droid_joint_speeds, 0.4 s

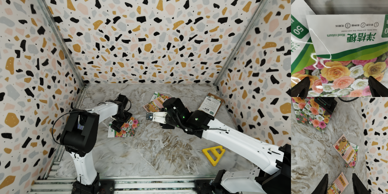R joints 47 84 70 -34 12 -47, 299 -31 221, 60 35 -72, 79 -12 61, 40. L joints -17 111 71 -43 2 -74, 350 191 25, 10 -7 -99, 83 -55 12, 94. Camera -55 61 795, 64 -2 -77, -1 -100 1

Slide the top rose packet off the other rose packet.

[0.00, 0.00, 0.00, 0.00, 0.00, 0.00, 0.58, -0.03, 0.14, 0.22, -0.11, -0.01, -0.03, 0.00]
